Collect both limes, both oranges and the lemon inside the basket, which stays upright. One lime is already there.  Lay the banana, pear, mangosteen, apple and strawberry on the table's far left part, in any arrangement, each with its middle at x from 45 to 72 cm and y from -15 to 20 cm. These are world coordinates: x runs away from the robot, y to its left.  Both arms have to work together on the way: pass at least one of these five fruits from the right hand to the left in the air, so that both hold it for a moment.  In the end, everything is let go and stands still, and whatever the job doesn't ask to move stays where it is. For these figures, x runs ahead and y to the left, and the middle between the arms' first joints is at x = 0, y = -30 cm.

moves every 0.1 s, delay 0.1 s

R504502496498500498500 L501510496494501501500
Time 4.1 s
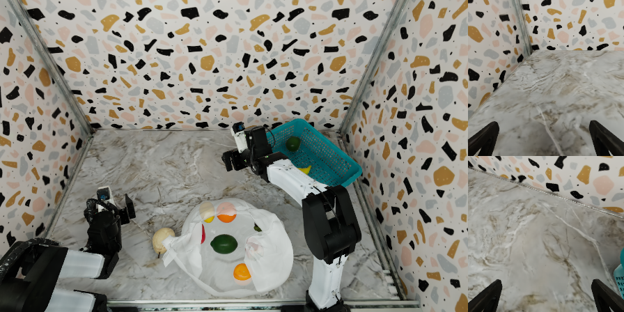C551 R504684403459562566588508547094 L401696364466522592594512532094

R509504492496499496500 L501520493488502502500
R520503490494500494500 L502523487483503503500
R530500489493501493500 L503522484481504503500
R543493491493503493492 L506516481480505503500
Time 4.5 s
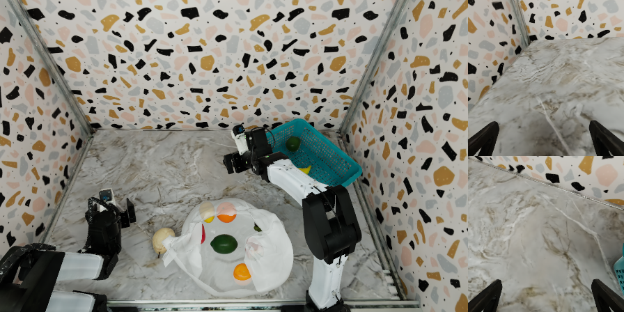C551 R506688401461568562588507547094 L401700362467531589594516529094

R549484492494504493492 L507514480480506504500
R550476493496504494492 L508510481480507504500
R547472495497504494500 L510508482480508504500
R546472496497504495493 L512507482480509504500
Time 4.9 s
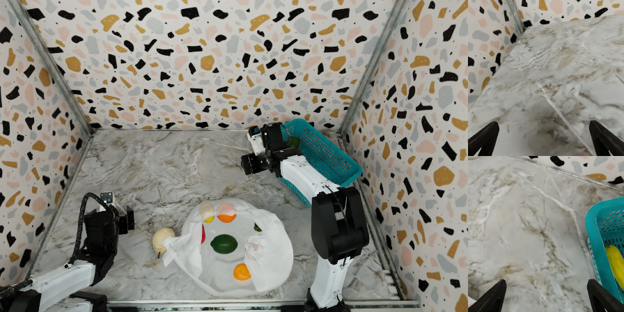C551 R522689399470576557591505540084 L402701356471542586595521522094

R546474495496504495495 L515506481479510504500
R547477495495504495493 L522506475480516503500
R547477494495504496500 L529505469481520502500
R546478494494504496494 L537506460483526502500
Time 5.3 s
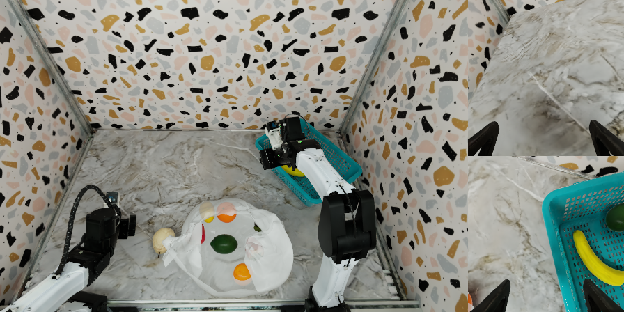C551 R538685400479581555594502533076 L407701351479555581596525508094

R545482493493504497500 L543507455484531501500
R545486494493504497494 L547505453485535501500
R545492495491504497495 L550502454486537501500
R543498497491504498495 L553495461493537500500
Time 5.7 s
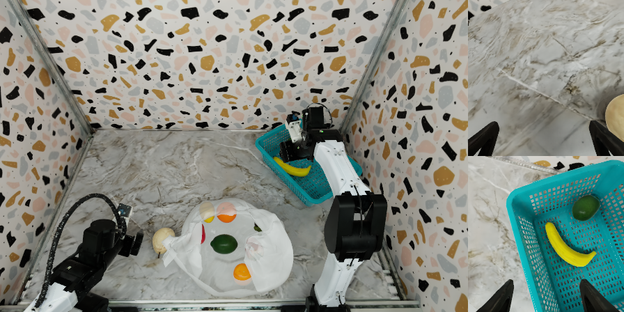C551 R554678400485583553597500526068 L421700339505563578594524475094

R540500499491504498500 L554490467499536498500
R533501500493503499500 L545493474504530496500
R526500502495502500500 L536496481506524495500
R516501503497501500500 L521503490499514500500
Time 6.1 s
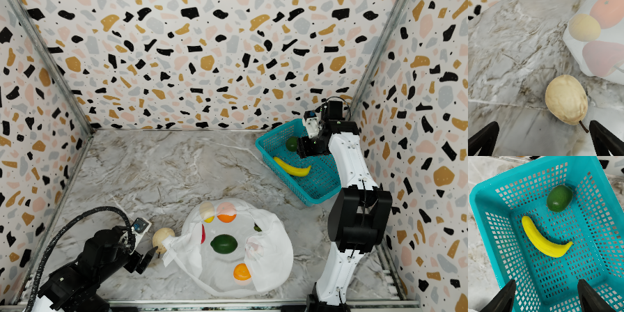C551 R568678401491587549598500519065 L437697329534562571580521444094

R508501504 L511507497492507506500
R502501503 L506503502493503506500
L504494504498501502500
L504489503503501499500
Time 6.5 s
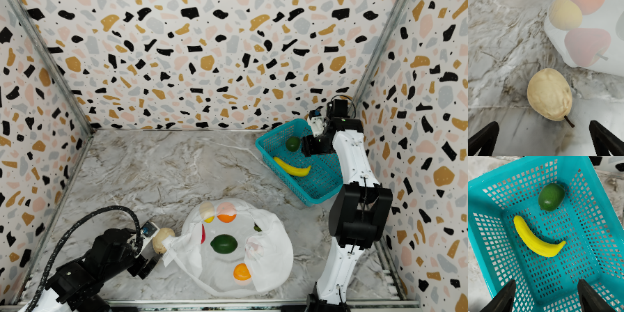C551 R571678403491588548598500518065 L440702327535570562574519436094

R499498500 L503488503504501499500
R499498500 L503490502503501499500
L502492503
L502493503
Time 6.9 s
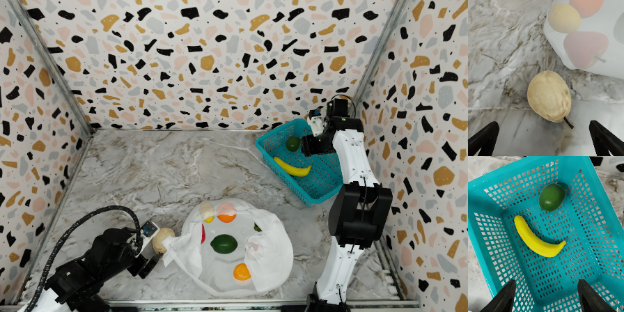C551 R571678403491588547598500519065 L440701327536569563574520436094

L501494502
L501497501
hold
hold
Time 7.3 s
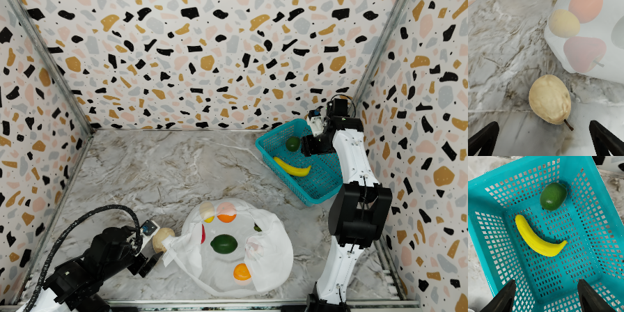C551 R571678402490588547598501519065 L441699328537568564574520436094

hold
hold
R499499498501493499500 L503503504496500503500
R496499496501486499500 L506505507491501506500
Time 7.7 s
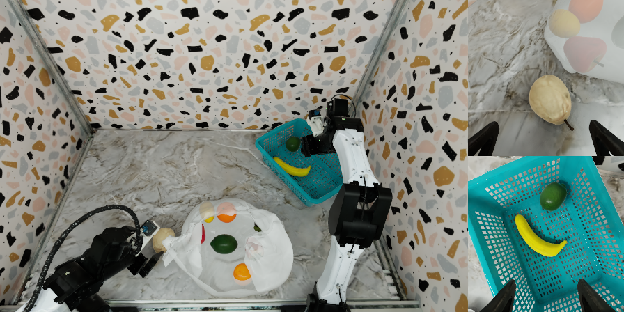C551 R571678402490588547598500520065 L441699328537568564574520436094

R498504495501476498500 L510514512484501511500
R500510494500470498500 L512522514480501513500
R503517495501465499500 L510531513479501514500
R505523496501463500500 L507536510479500513500
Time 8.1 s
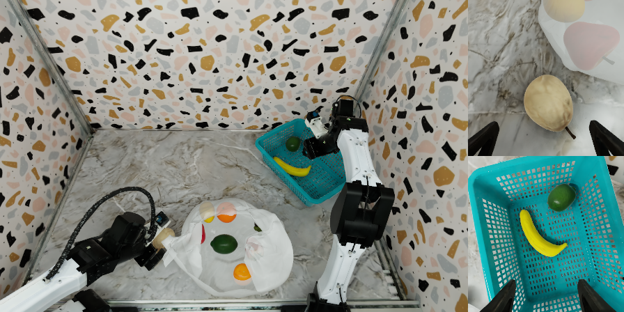C551 R572679402482587545592499539065 L444705332526583549571518432094

R505525495502463501500 L504531507484500510500
R504524496504464502500 L503525506487499508500
R503522496506465503500 L502517503491499505500
R503521496508466505500 L500512501494499503500
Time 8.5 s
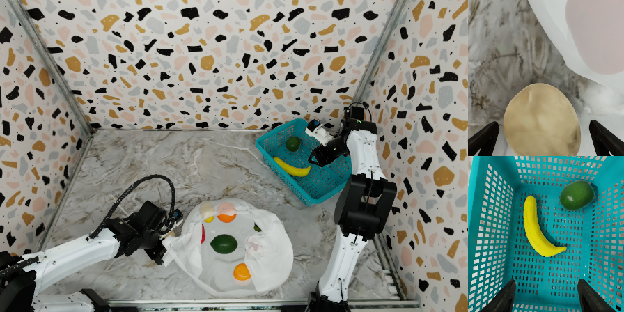C551 R577688402469587539575498566065 L446715335515594532568514428094

R503522497509468506500 L498507499496499501500
R503523496510469507500 L497505497497499501500
R501523497509473507500 L497504497497499500495
R500522497508477508500 L497503497498499500495
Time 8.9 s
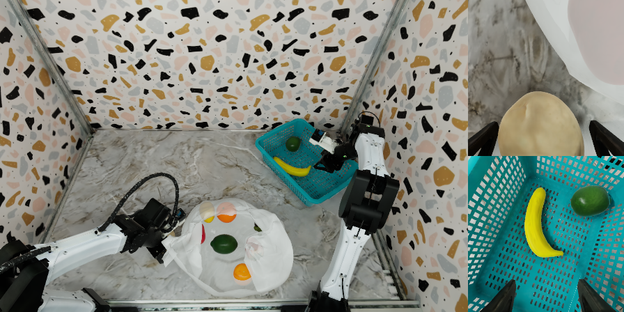C551 R582695403455582535554493584065 L446717336513595530568513428093

R497519497506482507500 L497503496498499500494
R495517496504487507500 L497503496
R494513495500492506500 L497501496498499500467
R493509496498497505500 L497499496499499499468
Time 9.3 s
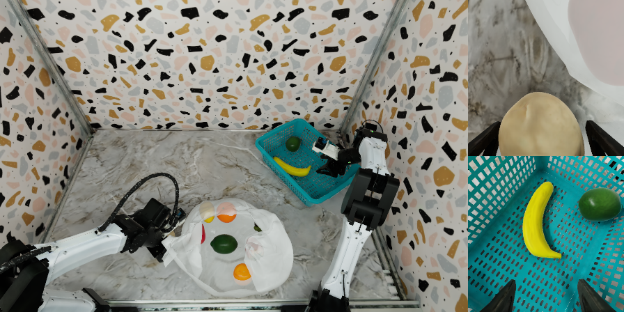C551 R585702404447578533540488591065 L446717336513595530568513428079

R493505496497499504500 L498499496499499499483
R493503494496500504500 L498499496499500500493
R493503494496500504500 L498499496499500500493
R493503494496500504500 L498499496499500500493
R493503494496500504500 L498499496
R493503494496500504500 L498499496
R494503495497500504500 L498499496
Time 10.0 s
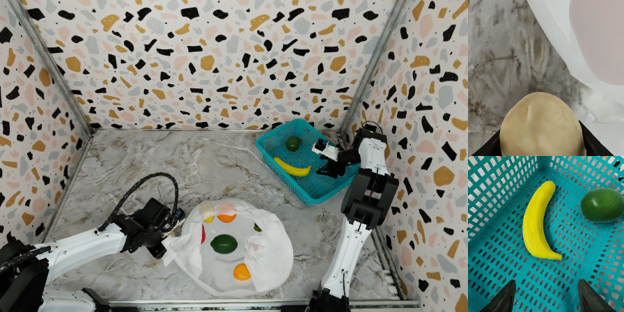C551 R584703404446577533538488592065 L446717336513595530568513428063

R495502496497500503500 L498500497
R496501497 L498501498
R498501498 L498502498
L499502498
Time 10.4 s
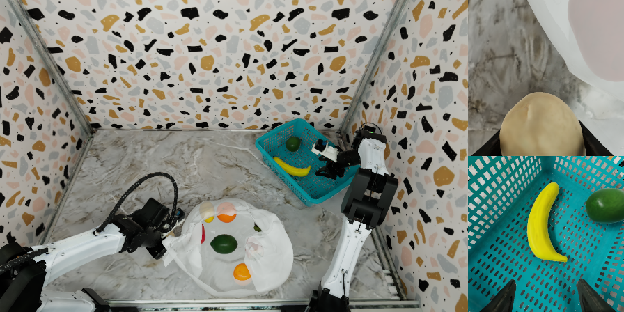C551 R583704403443577531538492592065 L446716335514595529569512428063

L499502498
L499502499
L499502499
hold
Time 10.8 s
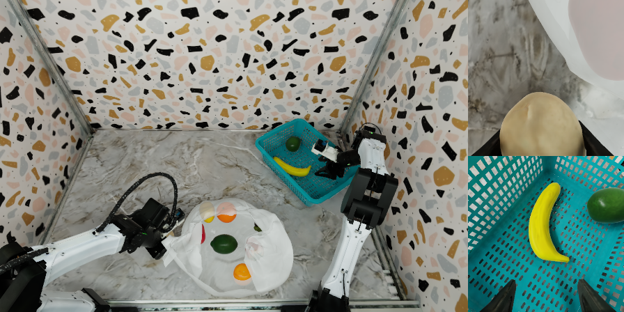C551 R583704403443577530539492592065 L446717335514595529569512428063

hold
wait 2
R498502499500499500500 L499493500503499498490
R495503497499497500500 L498487500506499496490
R491507498497495501500 L495468502514498491490
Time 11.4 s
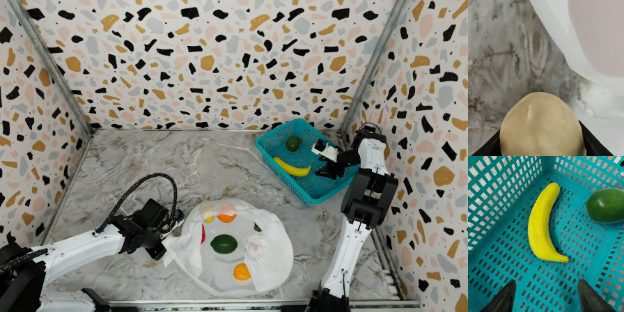C551 R583704403443577530539492592065 L445716335514594530569512428063

R487511498496493501500 L493453504521496486490
R482515502497491501500 L490452527517490489490
R478517503497490501500 L488459548509485494490
R480516505498492501500 L490474569500483499490
